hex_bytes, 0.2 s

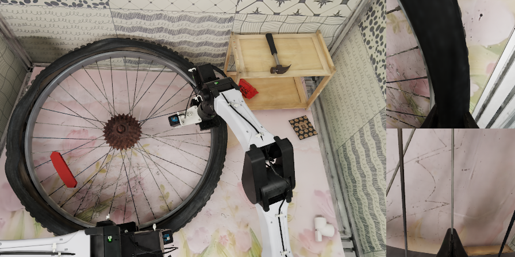R 52 793 457, -17 97 19, -31 -23 92, 3. L -134 803 88, 2 97 24, 19 24 -95, 29. Camera 881, 3 88 47, 100 -4 0

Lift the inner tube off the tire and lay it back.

800800800800800800FFF7E980482B7F47FC819C14
